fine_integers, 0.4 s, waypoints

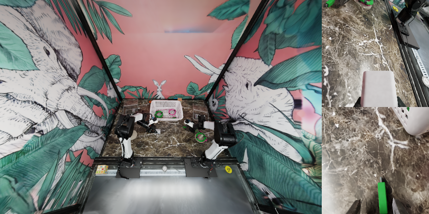R 315 -217 27, 26 64 -72, 92 -38 -1, 37. L 246 94 99, -33 -86 -40, -85 9 51, 35. Camera -119 63 900, 63 -1 -77, 0 -100 2
31474,-21745,2703,-21471,-14300,-8563,3712,24568,9370,9921,15623,-12466,3970,3467

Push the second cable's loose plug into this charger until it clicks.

31981,-21076,1403,-20840,-14507,-8817,3784,24560,9357,9943,15617,-12454,3972,1796
